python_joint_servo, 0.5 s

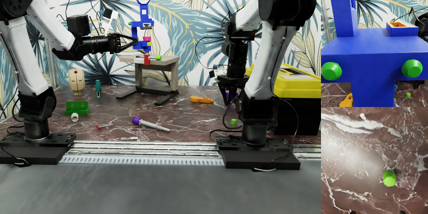R joints 6 70 45 -63 -1 -26, 187 -281 87, 2 3 -100, 53 -85 -2, 39. L joints -20 76 31 54 57 -7, 270 58 280, 22 -97 8, -98 -22 1, 26. Camera -658 -73 354, 95 4 -32, 4 -100 0
right.servo_j([0.104, 1.219, 0.788, -1.103, -0.021, -0.461])
right.gripper.move(0.039)
left.servo_j([-0.341, 1.326, 0.540, 0.947, 0.990, -0.124])
left.gripper.move(0.026)

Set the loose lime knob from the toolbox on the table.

right.servo_j([0.056, 1.293, 0.770, -1.024, 0.021, -0.527])
left.gripper.move(0.000)
